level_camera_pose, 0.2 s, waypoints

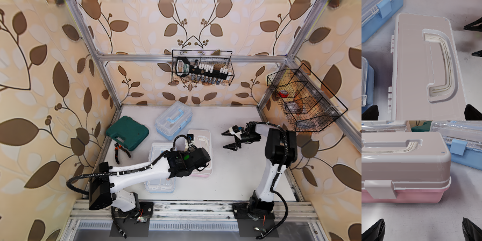R 267 786 490, -94 33 7, 8 2 100, 85. L 62 688 346, 25 70 67, 97 -20 -15, 90. Camera 882, 0 77 64, 100 0 0
R567696372406533507508502600085 L516672337525570567597480485090

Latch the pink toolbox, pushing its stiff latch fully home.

R567696372406535506507501600085 L513668337523568570597480487090
